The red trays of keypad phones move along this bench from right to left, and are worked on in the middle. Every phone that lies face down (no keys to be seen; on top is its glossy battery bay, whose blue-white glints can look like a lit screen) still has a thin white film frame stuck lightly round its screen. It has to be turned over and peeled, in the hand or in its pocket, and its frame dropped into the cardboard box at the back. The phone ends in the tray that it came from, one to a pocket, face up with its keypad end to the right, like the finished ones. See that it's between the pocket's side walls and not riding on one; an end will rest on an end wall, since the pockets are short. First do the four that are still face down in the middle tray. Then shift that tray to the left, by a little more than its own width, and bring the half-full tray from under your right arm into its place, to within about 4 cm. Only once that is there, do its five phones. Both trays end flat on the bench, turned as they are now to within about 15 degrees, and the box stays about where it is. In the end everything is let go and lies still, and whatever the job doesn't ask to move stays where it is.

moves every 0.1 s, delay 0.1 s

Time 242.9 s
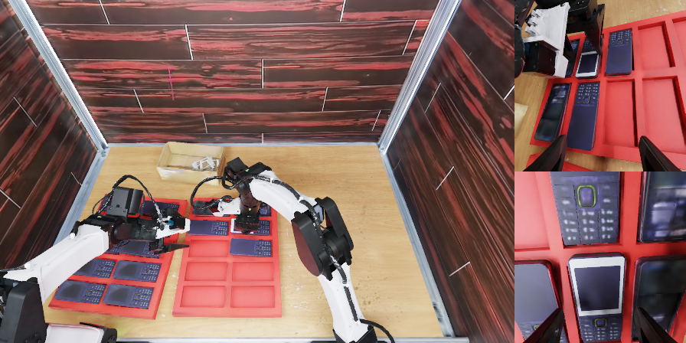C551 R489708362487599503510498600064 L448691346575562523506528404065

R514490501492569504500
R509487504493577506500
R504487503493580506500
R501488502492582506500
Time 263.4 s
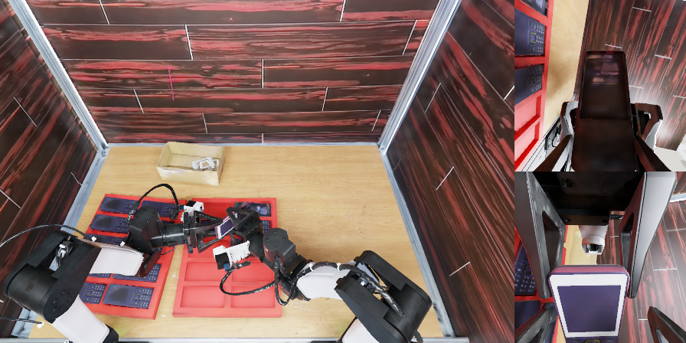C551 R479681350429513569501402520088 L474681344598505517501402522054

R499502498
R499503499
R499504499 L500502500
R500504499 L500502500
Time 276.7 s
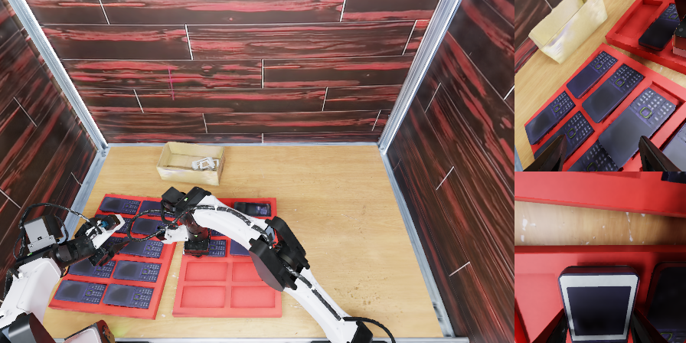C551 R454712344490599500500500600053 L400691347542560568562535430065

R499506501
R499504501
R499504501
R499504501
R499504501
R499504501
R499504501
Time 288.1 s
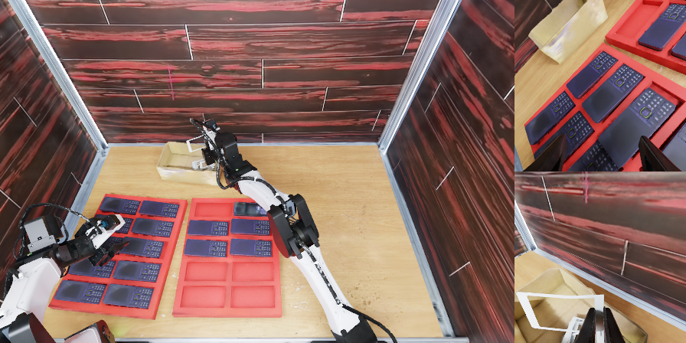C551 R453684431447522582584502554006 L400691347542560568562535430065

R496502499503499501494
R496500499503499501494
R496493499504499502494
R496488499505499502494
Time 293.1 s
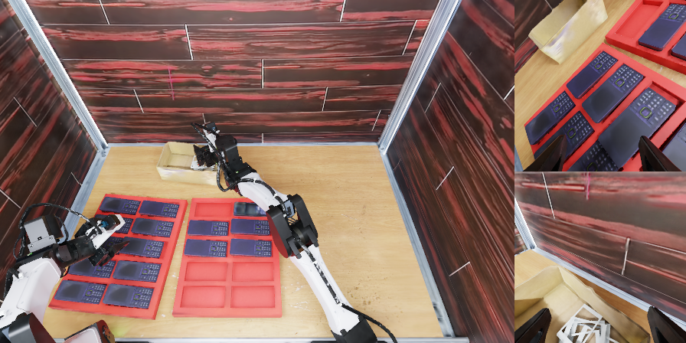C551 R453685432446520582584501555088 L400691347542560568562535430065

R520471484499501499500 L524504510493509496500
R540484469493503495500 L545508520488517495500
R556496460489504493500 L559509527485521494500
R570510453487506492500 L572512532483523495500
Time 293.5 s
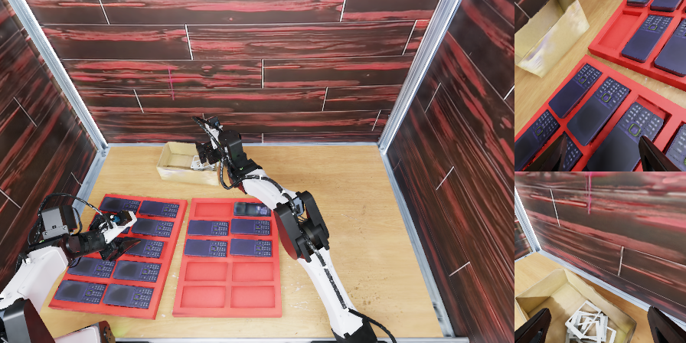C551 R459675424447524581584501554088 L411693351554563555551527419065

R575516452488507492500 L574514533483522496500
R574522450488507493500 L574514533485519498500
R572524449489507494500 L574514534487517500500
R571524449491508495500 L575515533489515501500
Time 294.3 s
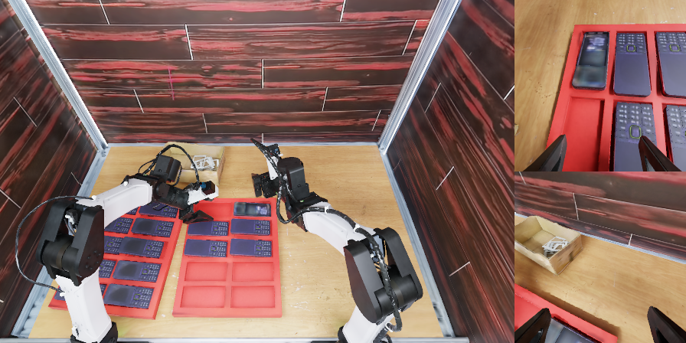C551 R508676388465543583592501539088 L465702373573568509506506400065

R570523447497512498500 L550516522497505501500
R566525450498513499500 L528512514497501502500
R562524454499514499500 L512510508497499502500
R543522467498510499500 L501508503497498502500
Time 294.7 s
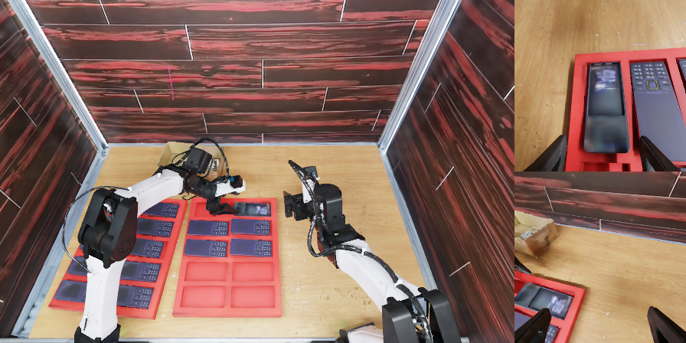C551 R531677371477541588597501525088 L482704380574568503499507400065

R528521478497507499500 L499507502497498502500
R513521490496503499500 L499507503498499501500
R507525495494502499500 L499507503
R504523497494501499500 L499507503
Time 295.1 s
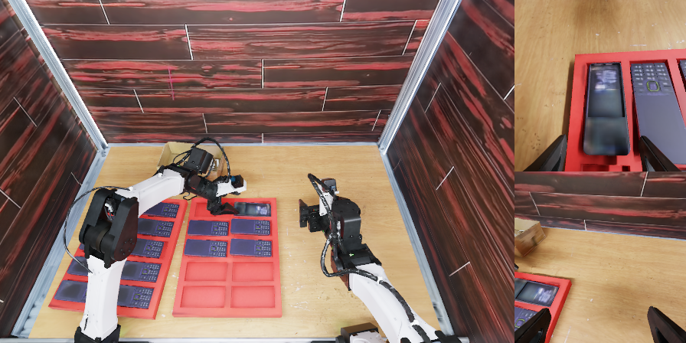C551 R540677364483537591598501518088 L482705380573568503499506400065

R503521498494501499500 L499507502
R503521498494500499500 L498505501
R503521498494500499500 L498503501
R502519498495500499500 L499500501
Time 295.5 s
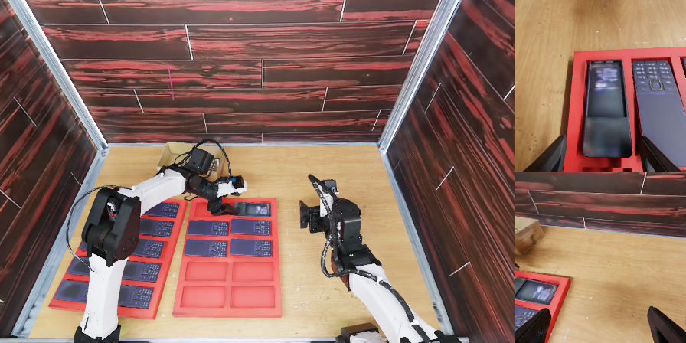C551 R540678364484539591598501517088 L482706380573569502499504400065

R500514499496500499500
R500506500
hold
hold
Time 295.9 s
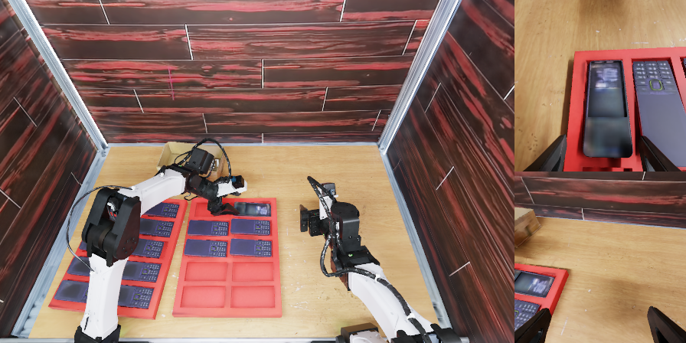C551 R541683364484543589599501517088 L482706380573569503499504400065

hold
L501501499499500500500
L503501498
L503505498498500501500
L502508498497500501500
L502514498497500502500
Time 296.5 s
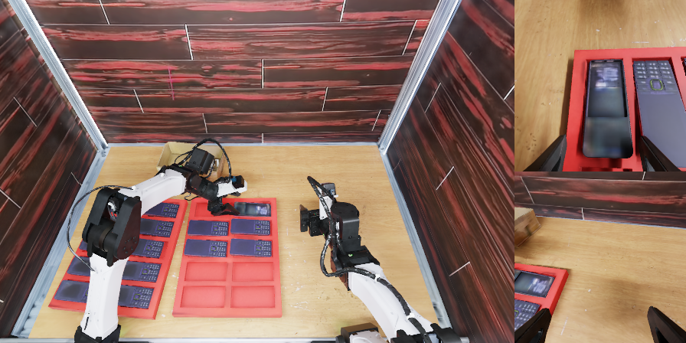C551 R541683364484543589599501517088 L482707381572569502500503400065

L502519497496500502500
L502518497496500502500
L502515498497500501500
L503507499
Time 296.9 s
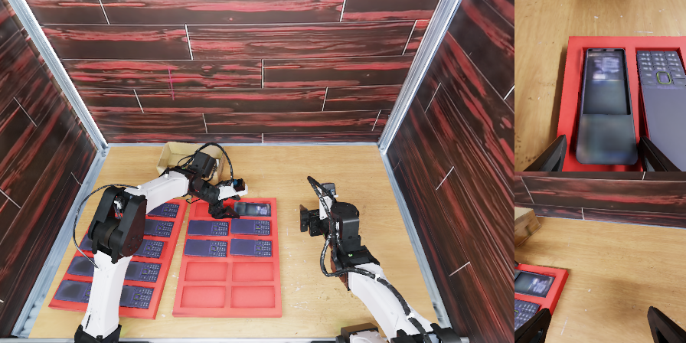C551 R541683364484543589599501517088 L482713380571570500501499400065

L503504498
L503504498
L503504498
L503504498
L503504498
L503504498500501500460
L502504499500501500460
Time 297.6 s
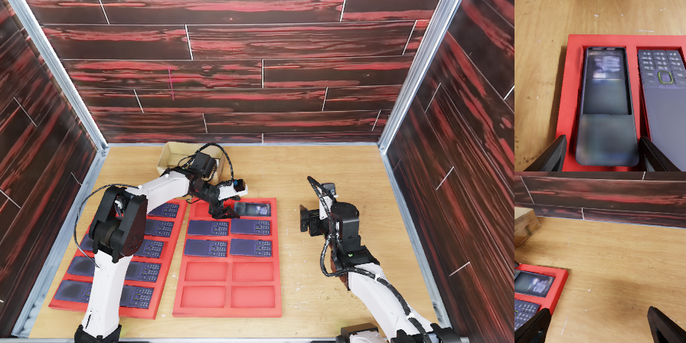C551 R541683364484543589599501517088 L482713380571570499501498400059

L502504498499501500460
L502504498499501500460
L502504498500501500460
L502504498
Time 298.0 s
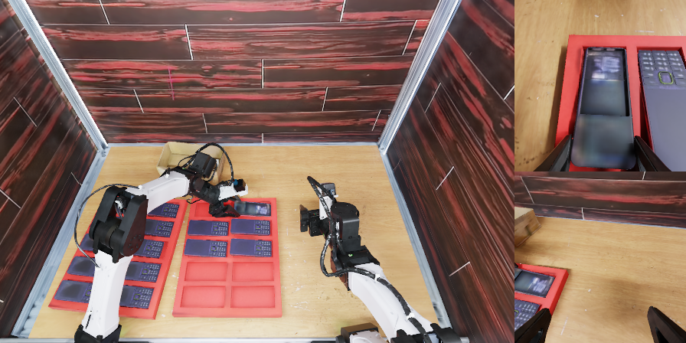C551 R541683364484543589599501517088 L482713380571570499501498400054

L502504498
L502500498
L502496498501501500490
L502475498504499497490
L502454498507498495490
L500428490505489489490
L498403484502481482490
L495397470492473473490
L495404463484468467490
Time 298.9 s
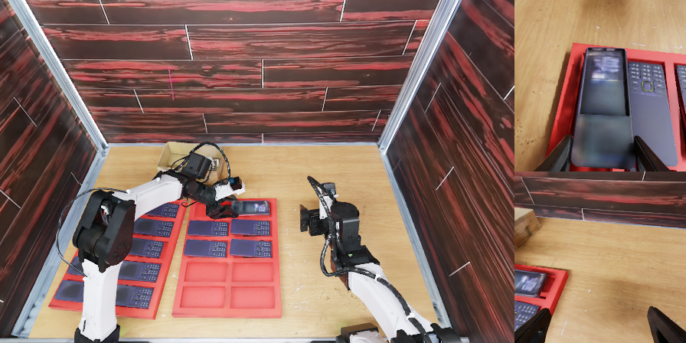C551 R541683364484543589599501517088 L480703375574567507514495401054

R500500500503497494500 L493432455472468464490
R500500500505495488500 L493453452464470463490
R496499498512488474500 L493463453460473462490
R492499495517482463500 L493462454460476461490
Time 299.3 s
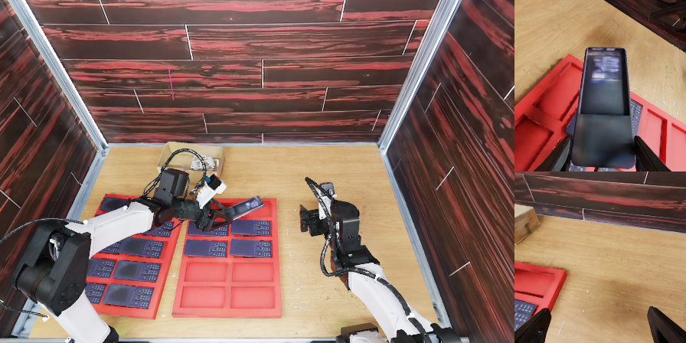C551 R541682364484541590598494520088 L476691358585551517541459419054

R474500484525473452500 L497457465460480461490
R455494476531466446500 L499454474460483461490
R435486466538460445500 L502455489459486462490
R428480463543458445500 L502459495457489463490
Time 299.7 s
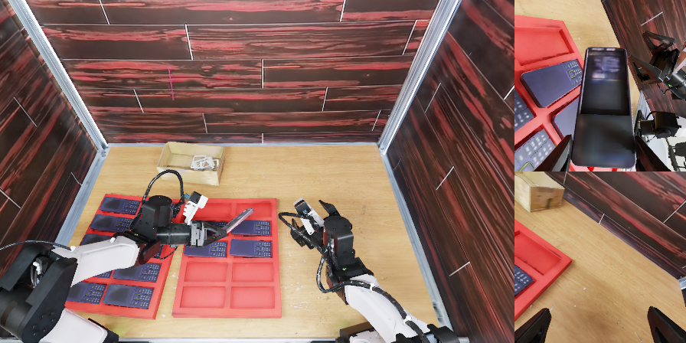C551 R531685358473533590576450542088 L473691345592533520538416462054

R425480460545459450500 L502460501459493466490
R426482459545461455500 L501466502461496469490
R432485463537468468500 L498469501472498476490
R439489466529473479500 L496470501483499482490
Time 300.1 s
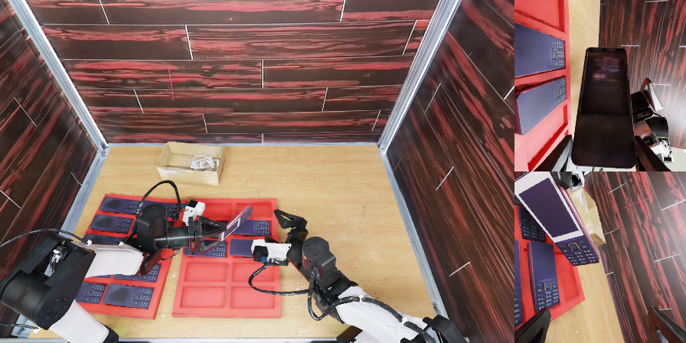C551 R505681345442519579521409537088 L475688344597516518514402511054

R452492485519483489500 L495471500494500487490
R461491502513490496500 L495475500501500491490
R465489519509496500500 L494481500504500494490
R466490526506498502500 L494484500505499496490
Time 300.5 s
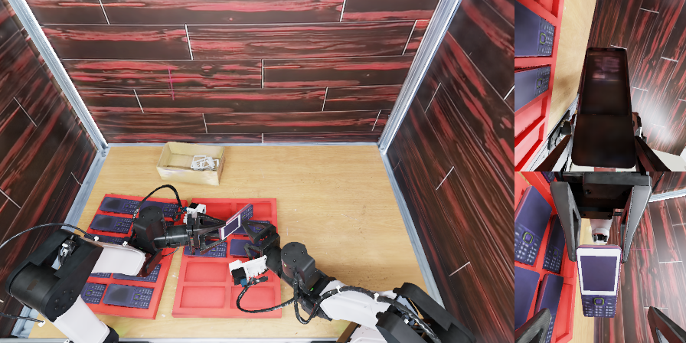C551 R489683341430518569499403525088 L475684344598508517504403525054

R471490522505499503500 L494486501506499497490
R478492518504499503500 L494487501506499497490
R488493508503500503500 L495488500506499498490
R494495503503500503500 L497489500505500498490
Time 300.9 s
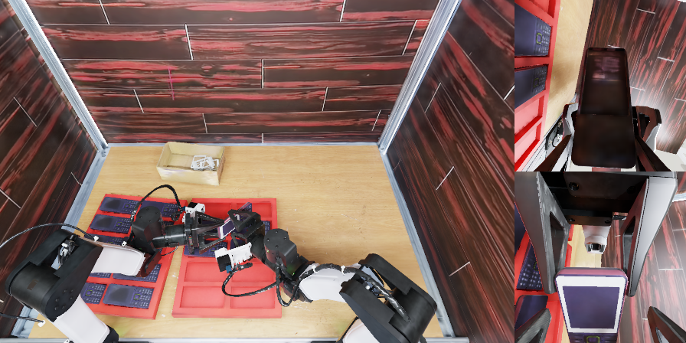C551 R480682349429516569499402522088 L475683344598507518502403525054

R497495499502500502500 L499491499504500499490
R498497498 L499492500503500499490
R499497498 L499496500
R499498499
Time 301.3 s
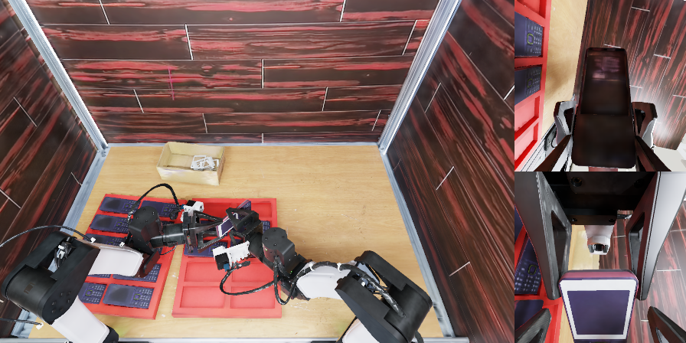C551 R479682349429515568500402521088 L474681344598504518501402522054

R500498499
hold
hold
hold
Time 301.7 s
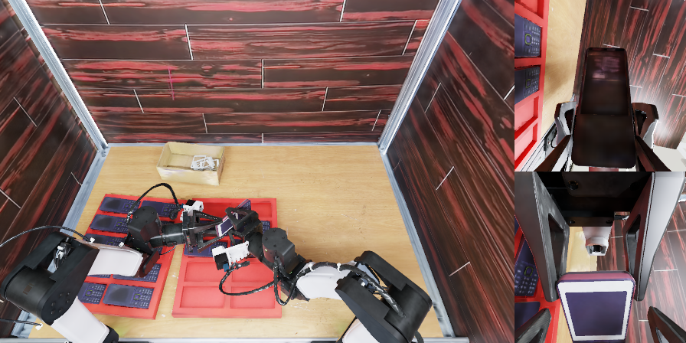C551 R478680349429513569501402520088 L474680344598504518500402521054

R501502499
R501503499
R501503499
R501503499
R501503499
R500503499
R500502500
hold
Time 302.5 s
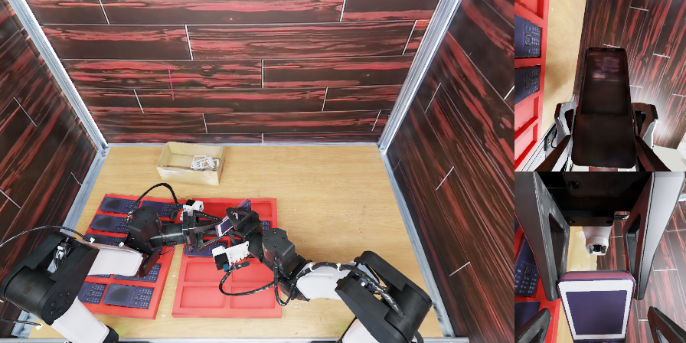C551 R479681349429513569501402520088 L474680344598504518500402521054

hold
R500501500500500500460
R500501500500500500460
R500501500500500500460
R500500500500500500460
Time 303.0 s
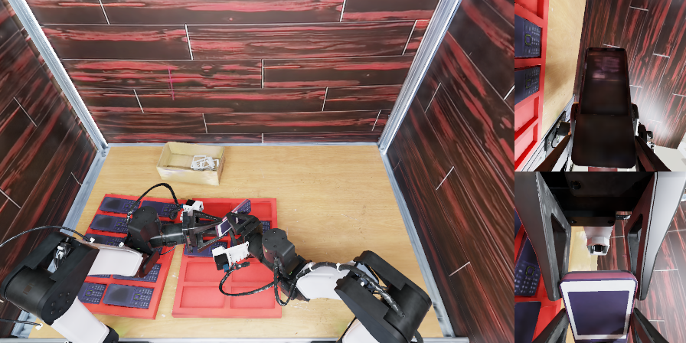C551 R478681349429514569501402520054 L474680344598504518500402521054

R500500500500500500460
R500500500500500500460
hold
hold
L501501500500500500523
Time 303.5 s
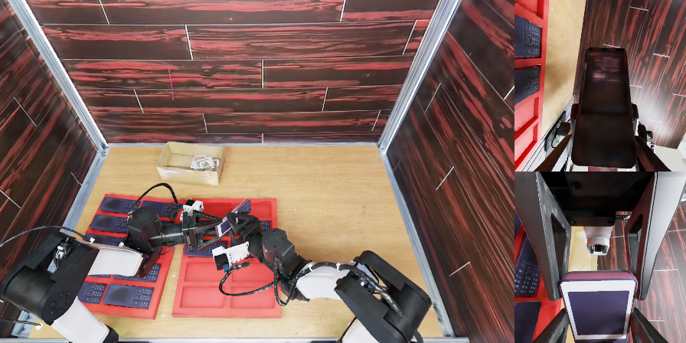C551 R478681349429513569501402520054 L474680344598504518500402521054

L501501500500500500523
L500501500500500500521
hold
R500498500
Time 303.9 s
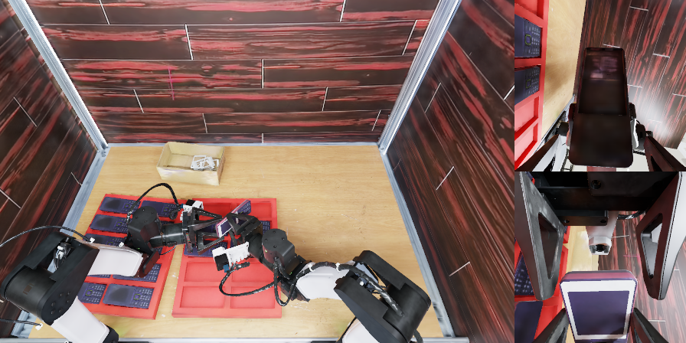C551 R479682349429514569500402520054 L474680344598504518500402521075

R500498500
R500498500
R500498500 L499501500500502500500
R500498500 L485500497
R500498500 L472500495500503500500
R500498500 L464500493501501501500
R500498500 L465496489503499501500
R500498501495500498490 L475498490513498505500
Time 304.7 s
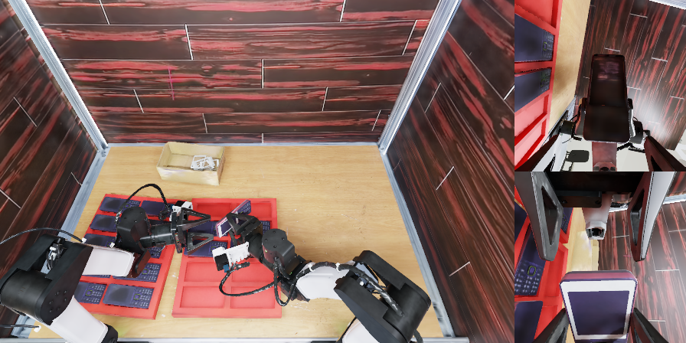C551 R479682349429514569500402520054 L465682345598505520500402522075

R500499501490500496490 L482505494521497510500
R501498506481502493490 L486511498532497517500
R502496512474504491490 L485516501539496523500
R506502521466508487490 L483518503545497528500
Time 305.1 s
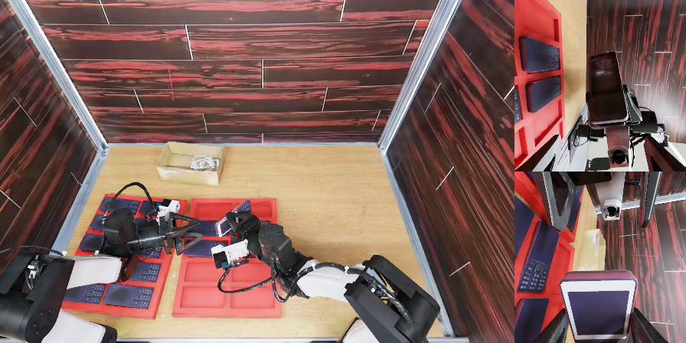C551 R478680350430523568496404529054 L458682344596509525509400499075

R513513527459511483490 L482521504547498532500
R518524528453514479490 L481523505548502535500
R520535526448515477490 L481522506548505538500
R522542521445516476490 L483517506548511539489
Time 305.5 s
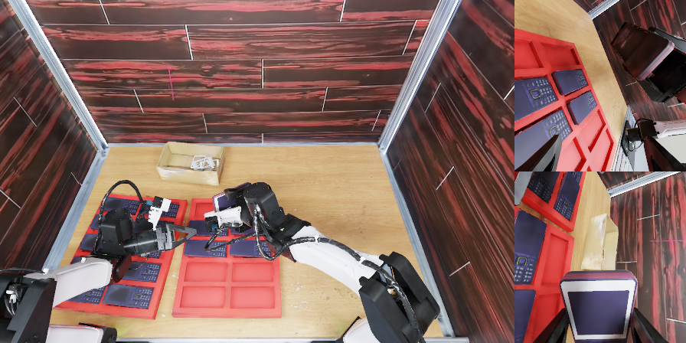C551 R478673363441549565492417555054 L453687345591522534536418456075

R525541516444517477490 L486514505548515541489
R528542512445519478490 L490510502547521541493
R529544508446520479490 L492508499545526541500
R530556500451518481490 L495506496543532540500
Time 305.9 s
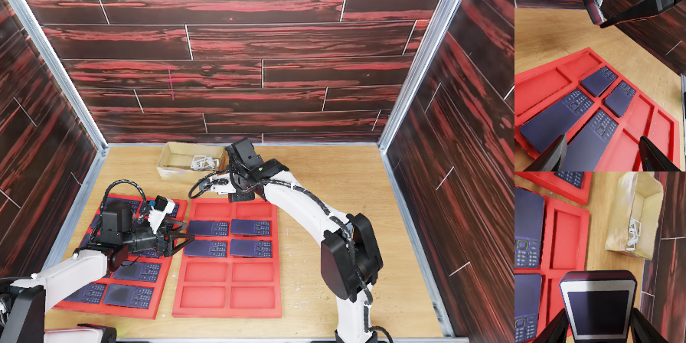C551 R479678379463581545492449586054 L449690347585539536550465421065

R529567492456515482490 L496506494541536540500
R527571479462510484490 L499508491532535535500
R521565477470507487490 L499511488524532530500
R516548476477504491490 L499510488514523520500
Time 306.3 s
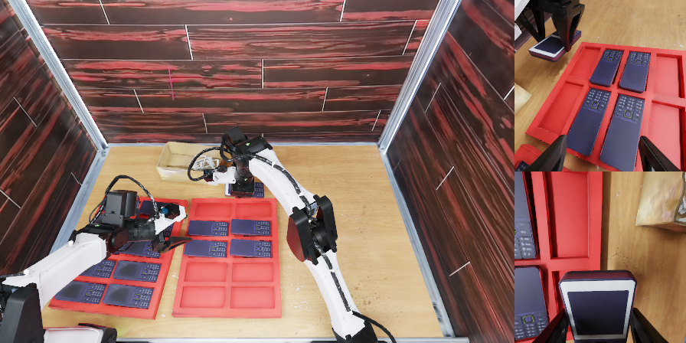C551 R484696385481596519500481598054 L448689349578554531526517405065

R511531481484503495490 L499508488507515513500
R507515487489502498490 L500504490502509507500
R506508489492502499490 L501501493500505504500
R506507490492502499490 L502498496499503502500
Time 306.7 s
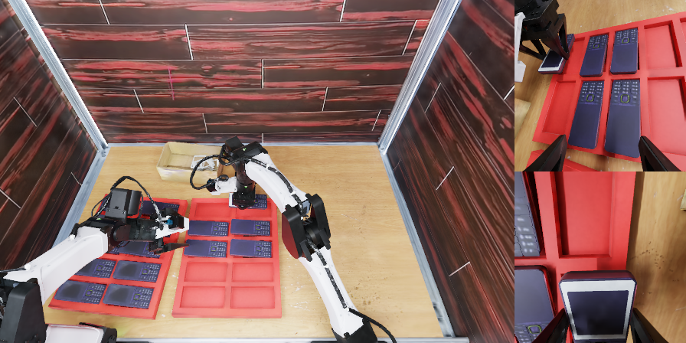C551 R485705382487599509501491600054 L448692347575561526509529405065

R506508490492502499490 L503498497
R506508490492502499490 L503498497
R506508490492502499490 L501499498
R506507491493502499490
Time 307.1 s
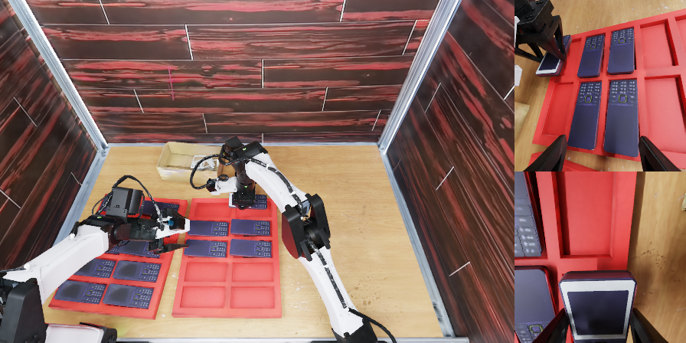C551 R485705382487599507501493600054 L448691346574563524506529404065

R505505494495501499490
R503501496
hold
hold
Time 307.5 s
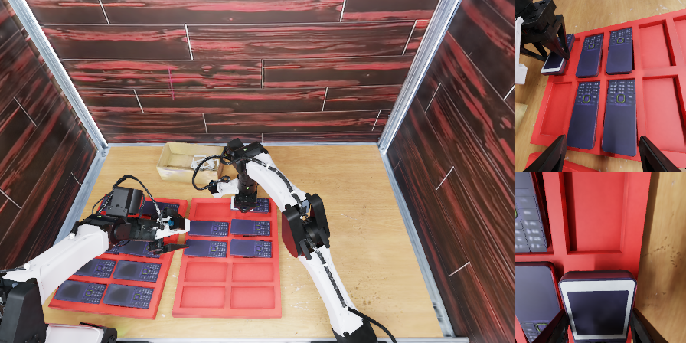C551 R487707380488599502502498600054 L448691346574563523506528404065

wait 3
R500499500500501500490
R502500500
R502502500500502499490
R502505500499501499490
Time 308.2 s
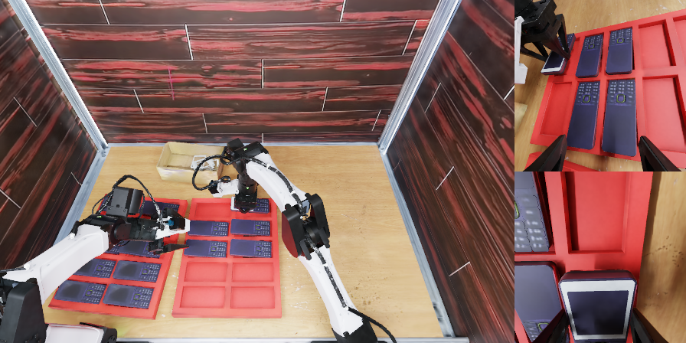C551 R487707380488599502503499600054 L448691346574563523506528404065

R502510500498501499490
R502516500497501498490
R502520500496501497490
R502520500497501498490
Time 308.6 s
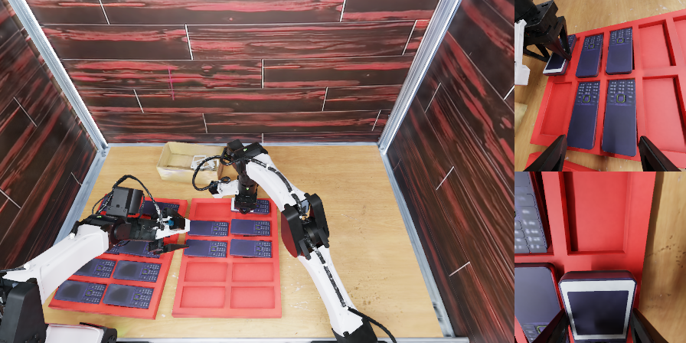C551 R487709380489599500503500600054 L448691346574563523506528404065

R502514499498500498490
R502508499
R501505501
R501505501
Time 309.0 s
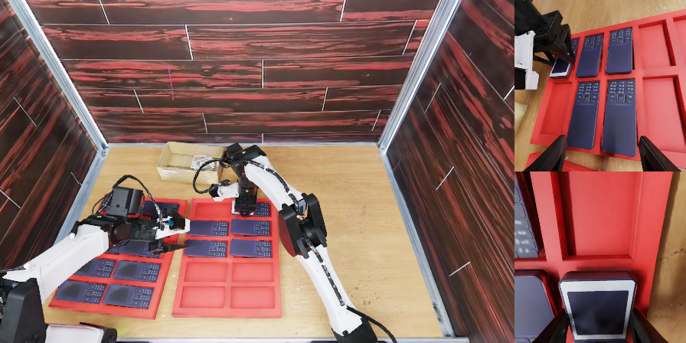C551 R487712379490599498504502600054 L448691346574563523506528404065

R501505500
R501505500
R502505500
R502504500
R501502501
hold
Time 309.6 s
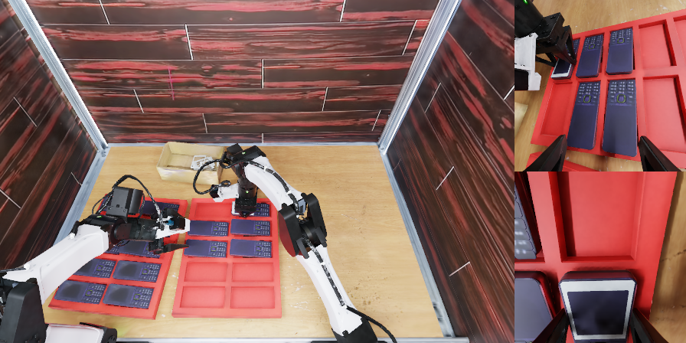C551 R487713379490600498504502600054 L448691346574563523506528404065

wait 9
R501501500499500500514
R501501500499500500510
R501501500500500500509
hold
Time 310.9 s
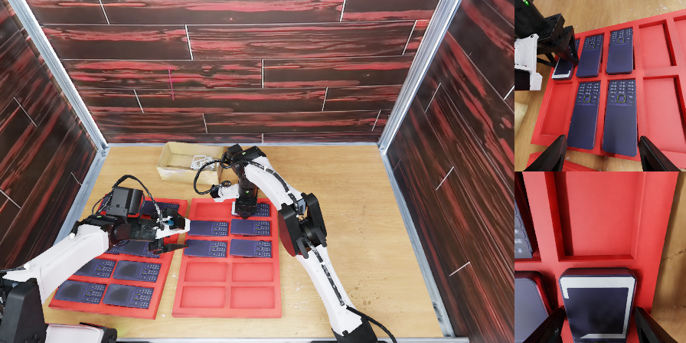C551 R488714379491600498504503600064 L448691346574563523506528404065

R499498500
R499498499
R499492499
R499486500502500502500
R499477500504500503500
R499468500505500503500
R499469500505500503500
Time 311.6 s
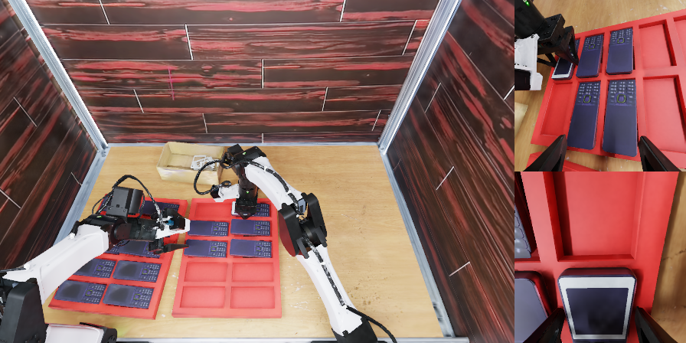C551 R488714379491600498504502600064 L448691346574563523506528404065

R499470501505500503500
R503472500503509503500
R507475500501517503500
R512477500498537503500
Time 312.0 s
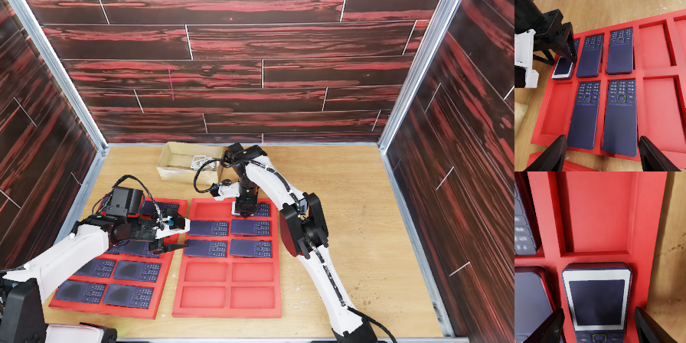C551 R488712379490600499507502600064 L448691346574563523506528404065

R514478501497554503500
R510478501496568504500
R505477502497576505500
R499477503498580506500
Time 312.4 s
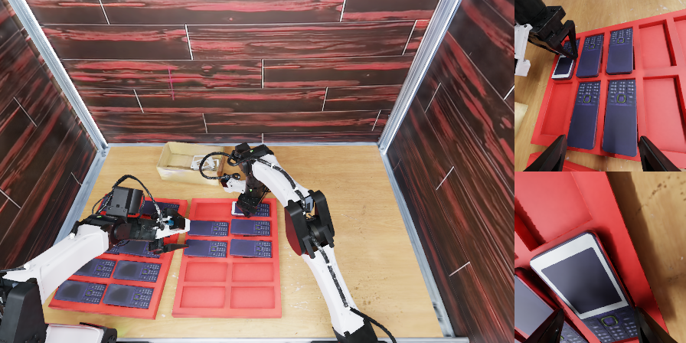C551 R494712379492600497553507585064 L448691346574563523506528404065

R496478504498581506500
R495483505498571505500
R495488505498561505500
R495490504499542504466
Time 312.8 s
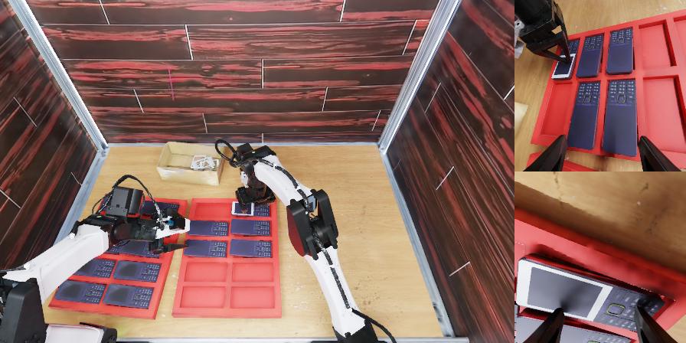C551 R494712378491600498595509529064 L448691346574563523506528404065

R496490503500527503466
R496487504502515502482
R497487503503508502500
R497487504503505502500
